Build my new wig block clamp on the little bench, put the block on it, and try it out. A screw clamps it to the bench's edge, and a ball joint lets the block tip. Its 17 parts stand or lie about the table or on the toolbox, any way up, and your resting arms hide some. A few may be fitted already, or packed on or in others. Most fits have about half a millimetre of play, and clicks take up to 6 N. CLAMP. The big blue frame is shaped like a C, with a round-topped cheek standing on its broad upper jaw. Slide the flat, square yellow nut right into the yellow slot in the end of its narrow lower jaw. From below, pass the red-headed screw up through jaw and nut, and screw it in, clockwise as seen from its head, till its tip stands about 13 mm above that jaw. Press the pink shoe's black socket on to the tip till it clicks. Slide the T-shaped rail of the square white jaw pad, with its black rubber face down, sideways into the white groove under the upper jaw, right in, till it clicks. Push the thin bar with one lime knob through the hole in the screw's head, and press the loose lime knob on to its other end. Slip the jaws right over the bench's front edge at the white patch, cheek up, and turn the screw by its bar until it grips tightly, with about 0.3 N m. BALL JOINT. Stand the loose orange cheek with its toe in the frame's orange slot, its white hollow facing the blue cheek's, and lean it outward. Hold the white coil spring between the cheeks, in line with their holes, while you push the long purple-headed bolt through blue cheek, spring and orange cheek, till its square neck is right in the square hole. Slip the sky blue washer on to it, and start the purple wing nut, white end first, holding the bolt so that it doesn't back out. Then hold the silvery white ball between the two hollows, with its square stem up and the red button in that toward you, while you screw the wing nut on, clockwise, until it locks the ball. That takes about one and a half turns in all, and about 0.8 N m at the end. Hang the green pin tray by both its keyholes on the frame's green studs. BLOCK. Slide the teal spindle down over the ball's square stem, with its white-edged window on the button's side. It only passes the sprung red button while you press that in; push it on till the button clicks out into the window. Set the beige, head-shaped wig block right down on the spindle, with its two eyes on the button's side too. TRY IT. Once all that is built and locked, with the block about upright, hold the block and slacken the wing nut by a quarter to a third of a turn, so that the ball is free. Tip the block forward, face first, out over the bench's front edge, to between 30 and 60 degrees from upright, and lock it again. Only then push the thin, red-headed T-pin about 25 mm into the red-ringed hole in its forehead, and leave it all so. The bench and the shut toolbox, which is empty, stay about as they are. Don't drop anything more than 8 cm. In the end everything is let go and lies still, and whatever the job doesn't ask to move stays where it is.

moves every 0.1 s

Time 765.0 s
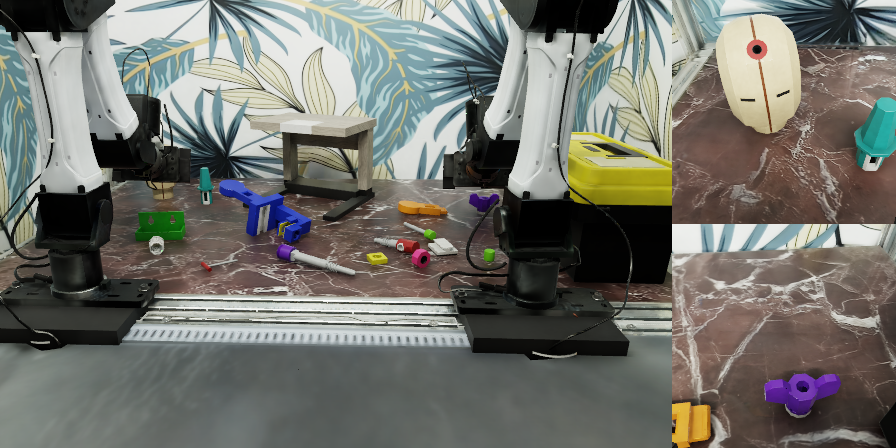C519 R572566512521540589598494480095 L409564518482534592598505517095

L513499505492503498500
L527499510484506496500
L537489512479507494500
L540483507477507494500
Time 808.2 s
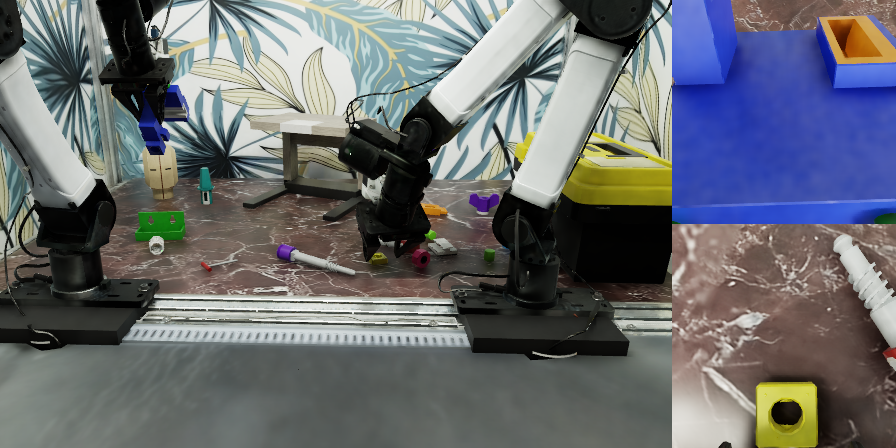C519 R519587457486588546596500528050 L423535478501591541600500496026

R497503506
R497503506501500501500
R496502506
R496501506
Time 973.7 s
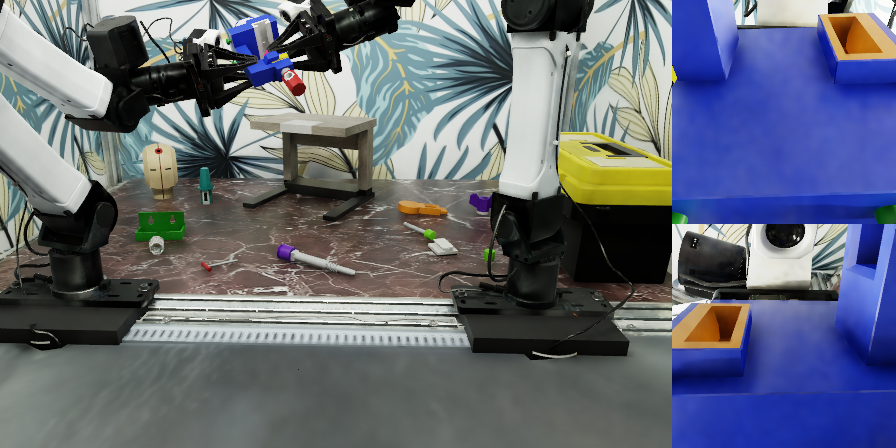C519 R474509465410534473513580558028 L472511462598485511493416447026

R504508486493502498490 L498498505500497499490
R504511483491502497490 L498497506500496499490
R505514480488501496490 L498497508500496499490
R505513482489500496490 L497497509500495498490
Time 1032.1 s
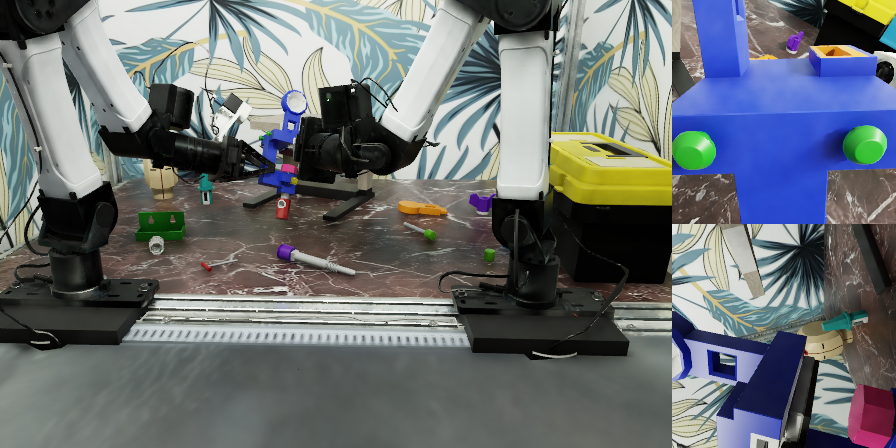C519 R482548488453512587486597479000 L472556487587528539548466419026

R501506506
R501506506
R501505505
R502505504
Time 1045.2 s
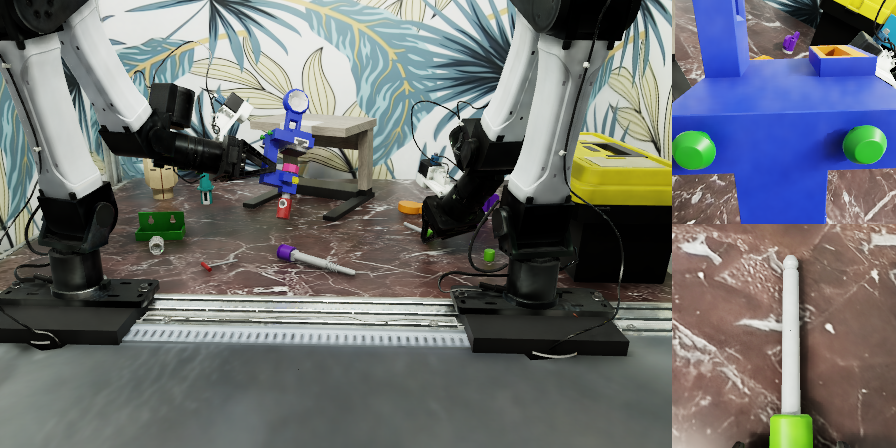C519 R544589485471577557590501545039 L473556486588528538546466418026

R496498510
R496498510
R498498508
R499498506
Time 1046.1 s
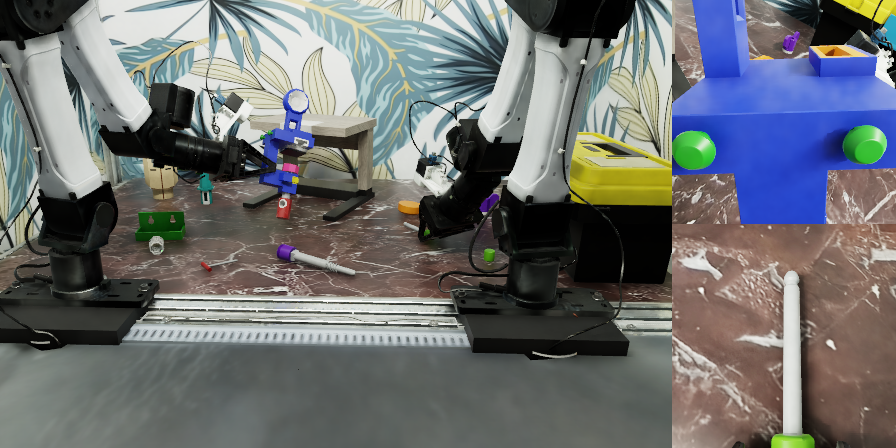C519 R543589487471575559590500544039 L473556486588528538546466418026

R500499503
R500499502
R500498502
R500498502
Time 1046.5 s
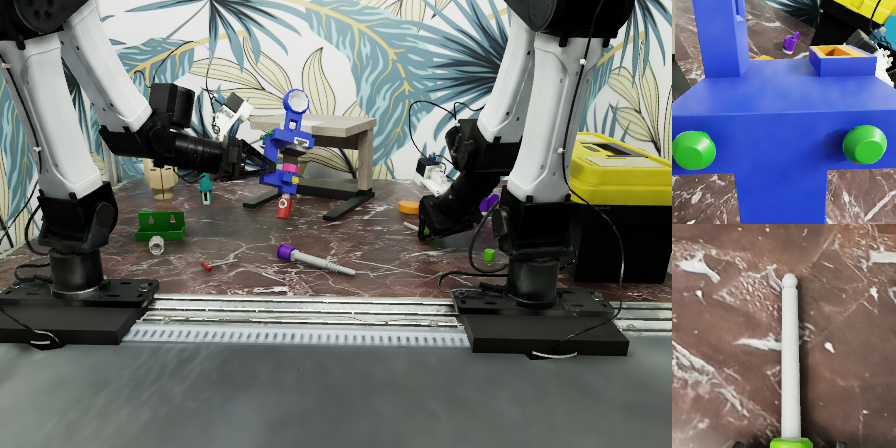C519 R543589487471575559590500544039 L473556486588528538546466418026

R499499501
hold
R499499501500500501461
R499499501500500501461
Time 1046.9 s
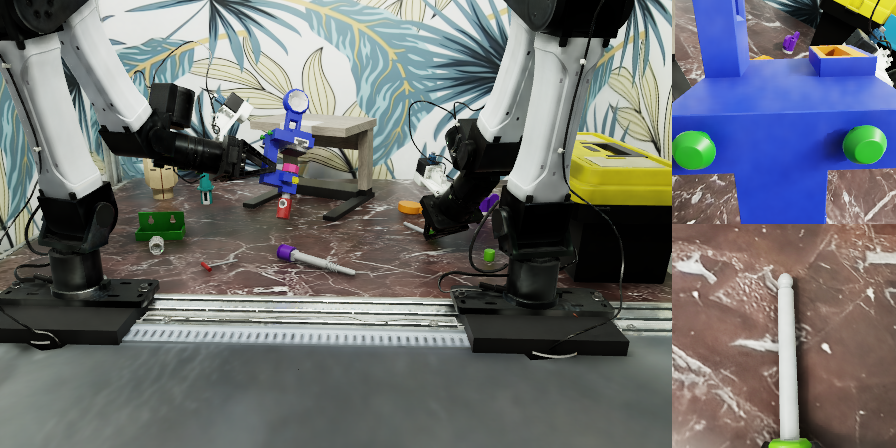C519 R544589487472575559590499543016 L473556486588528538546466418026

R499499501500500501485
R499499500500500501485
R499499500500500501485
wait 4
R500498495497500500490 L500492513503493501490
R501498490494500499490 L500483526507486503490
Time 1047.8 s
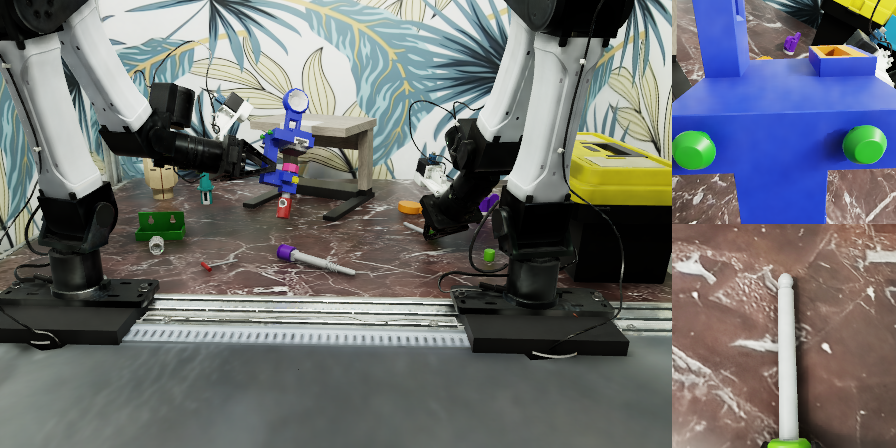C519 R544589487472576559590500543017 L473555487587528540548468418026

R501498490494500499490 L498484526507486502490
R496482493495500502490 L497478530508483502490
R491468497496500504490 L494475531509480502490
R479453502497502509490 L494466535511477501490
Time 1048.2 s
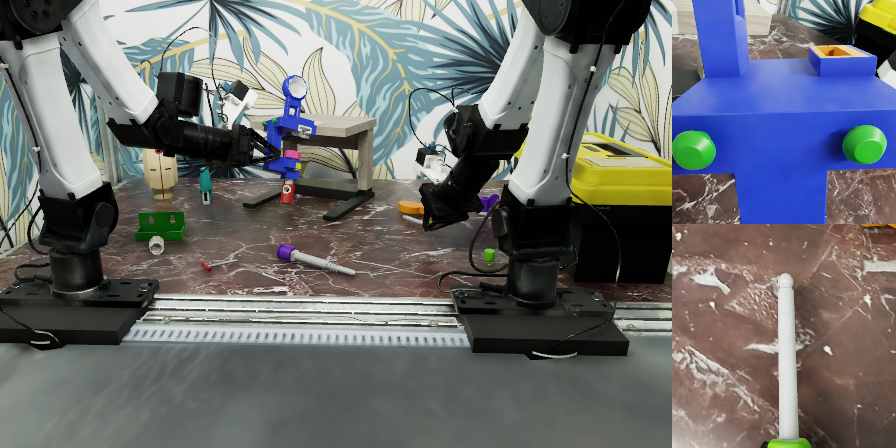C519 R542582487471577557591503542017 L474550495581527553559475423026

R471449504495503513490 L492457536513475500490
R466453498491504516490 L488452536514474499490
R466455495489506518490 L485449534514473498490
R465453491489507519490 L484447530513474497490
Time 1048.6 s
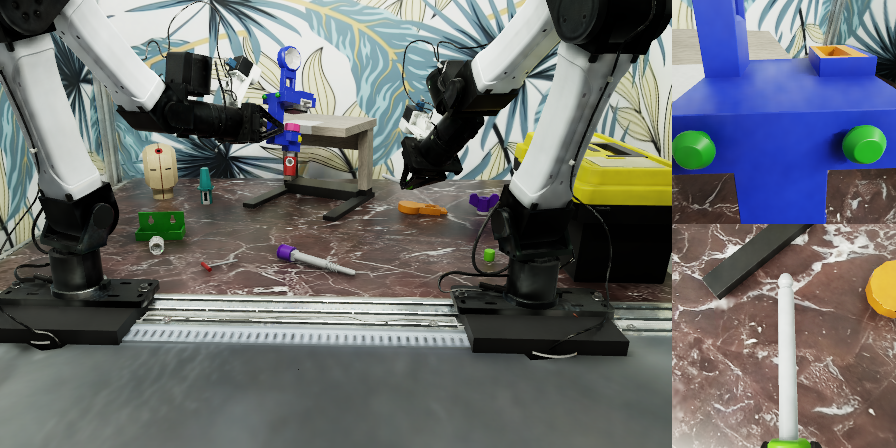C519 R530564491460573556590519540017 L473539504569520570572485433026

R464449491489507520490 L484446525513475496490
R465455493490506519490 L486458518510480496490
R467463495491506517490 L487470511507485496490
R470472496492506515490 L487481507504489497490
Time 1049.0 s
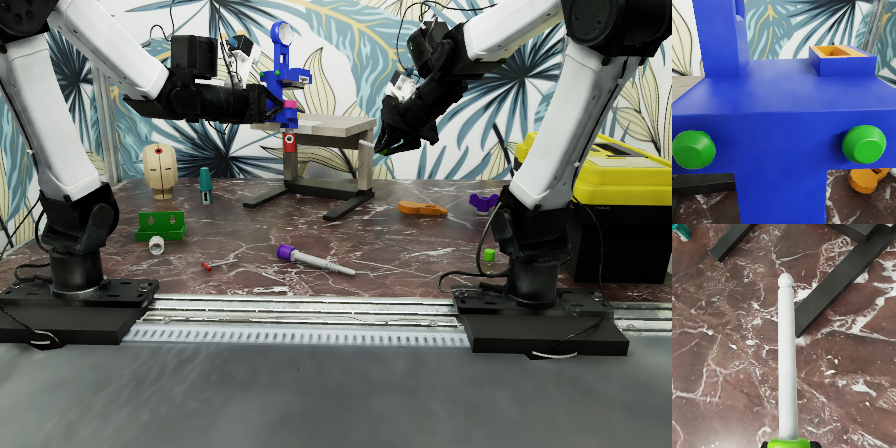C519 R518549490449567554586538534017 L472531508560514579580489441026

R467480498491505515490 L489484505503492497490
R463485501491505515490 L490484504503493497490
R463488503491504514490 L491483503504494497490
R459487504492504515490 L493483503504495497490
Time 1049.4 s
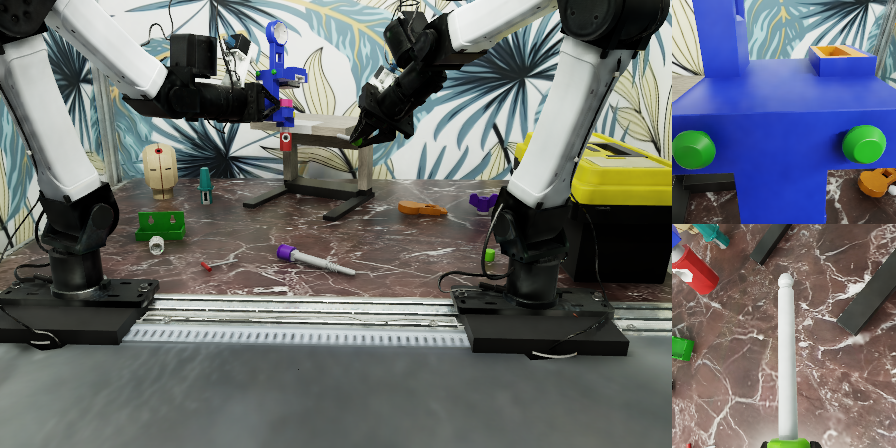C519 R508546489443566548582550528017 L471531509557514581582488444026

R457484506493504516490 L496487502504497498490
R465484506496503514490 L498491502502498498490
R468486505496503512490 L500495501
R472487504496503511490 L501496500
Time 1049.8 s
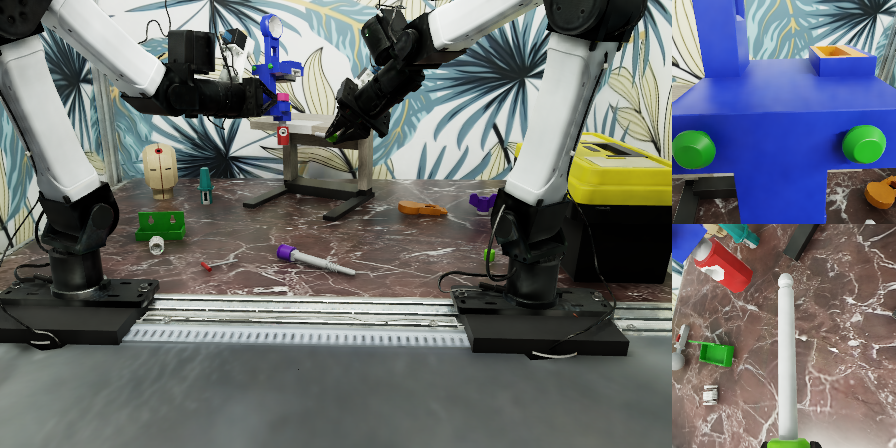C519 R497544489437564544576562520016 L469528510554512583584488447026

R477488504498502509490 L501497500
R479490503498502508490 L501497499
R481491503498502507490 L501498500
R479490503499502507490 L501498500
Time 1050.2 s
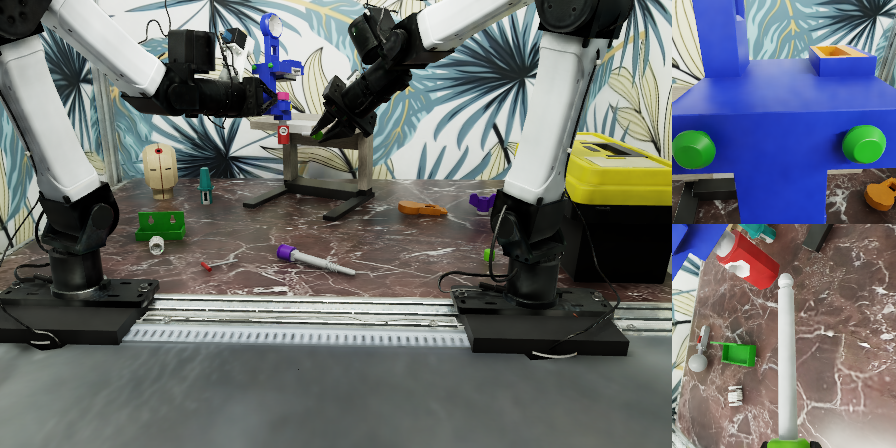C519 R490543488433562541572568515016 L470528510554511583584488447026

R484491503500501505490
R487492503500501505490
R489492504501501504490
R487492503501501504490
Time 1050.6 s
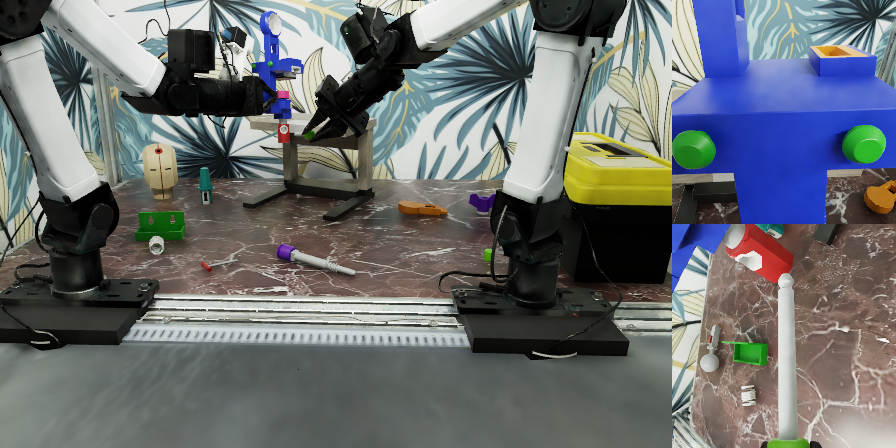C519 R486543488432561540570570512016 L470527510554510583584488447026

R486493502501500504490
R487492503501501504490
R488492504501501504490
R491492504502501504490
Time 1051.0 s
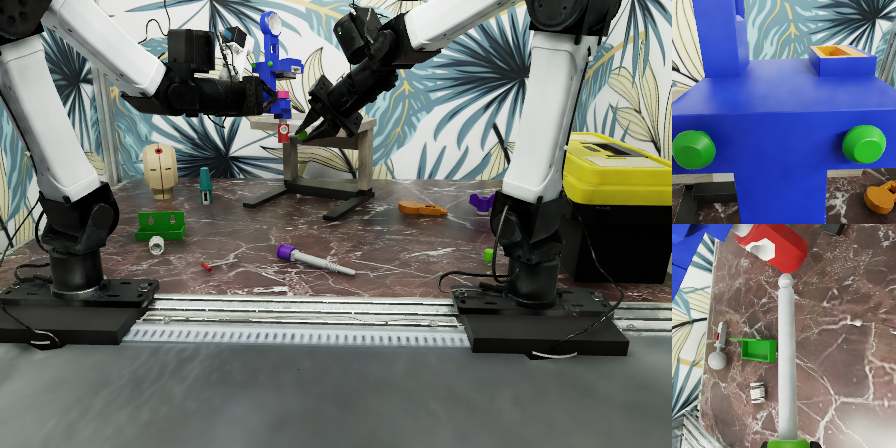C519 R484543487431561538569572510016 L470527510554510583584488447026

R493493505503501503490
R495494505503500502490
R496494504503500502490
R496494504503500502490
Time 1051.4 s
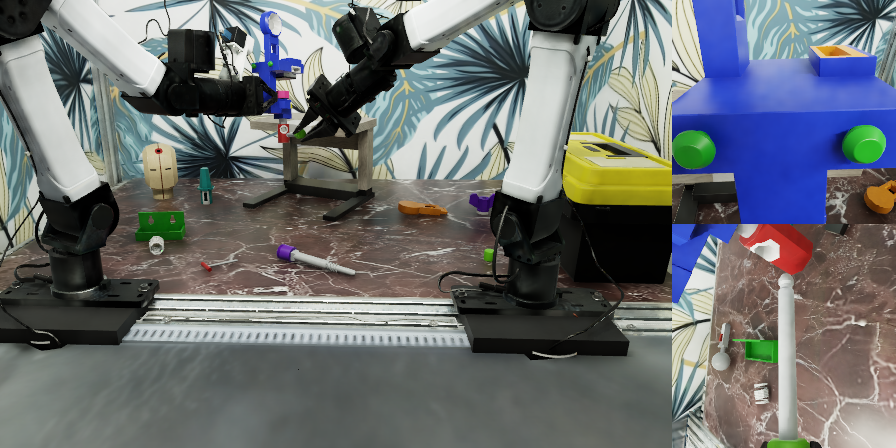C519 R483542487430560538568573509016 L470527510554510583584488447026

R496494504503500502490
R496495504503500501490
R497496503
R499498502
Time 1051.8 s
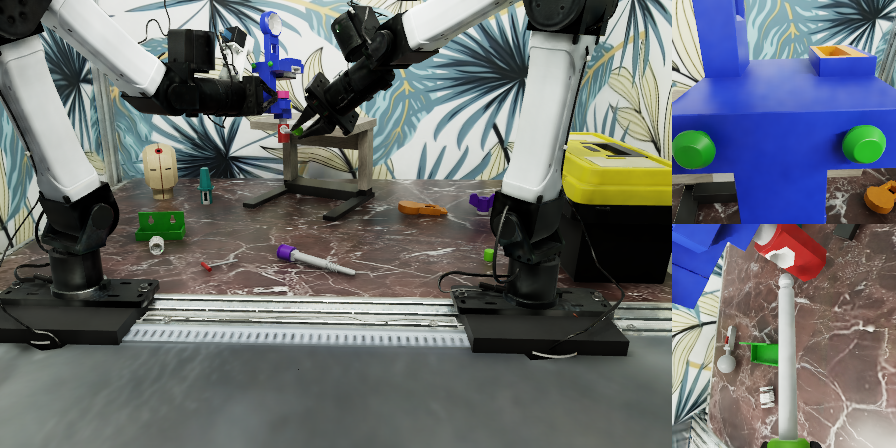C519 R482541488429559539567574511016 L470527510554510583584488447026

hold
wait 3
R501501501500501499490
R501501502499503498490
R500500503498504498490
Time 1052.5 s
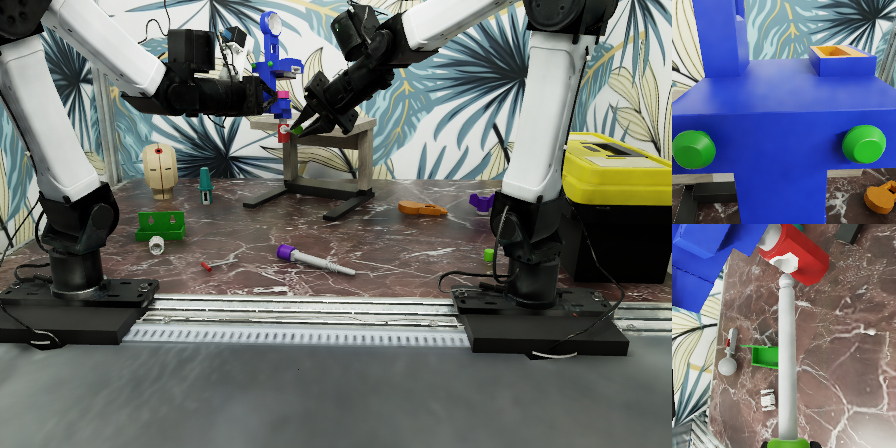C519 R482540489429558540567574511016 L470527510554510583584488447026

R499499503497504498490
R500502504496504498490
R502505504496503498490
R502507504496502498490
